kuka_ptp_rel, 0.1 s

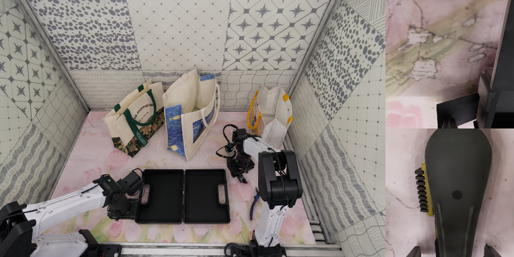R joints 6 109 70 -51 1 -20, 331 -273 15, -1 0 -100, 43 -90 0, 55. L joints -41 73 38 -56 -1 -41, 132 193 39, -1 1 -100, 0 -100 -1, 0. Camera -112 -74 885, 63 2 -77, 1 -100 -1

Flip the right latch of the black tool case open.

R: GRIP(55.7)
L: PTP_REL {A1 0.47, A2 0.45, A3 2.85, A4 -1.14, A5 -0.74, A6 0.55}
L: GRIP(0.1)
